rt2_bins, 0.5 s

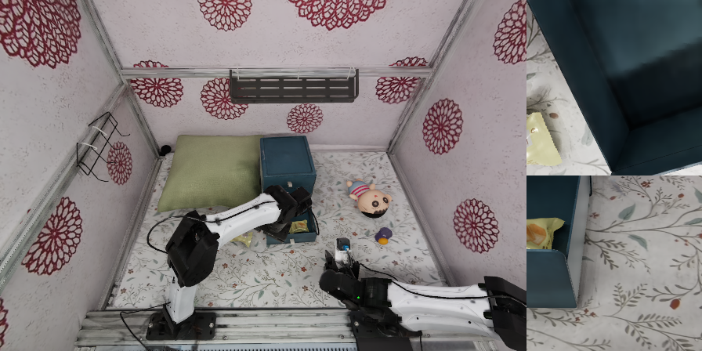R 193 -172 89, 89 5 -46, 6 -100 1, 35. L 261 38 123, 23 15 -96, -37 -90 -23, 56. Camera -128 58 885, 64 0 -77, -1 -100 -1

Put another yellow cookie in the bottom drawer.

0 128 128 128 128 128 128 156 112 179 124 111 113 197 85
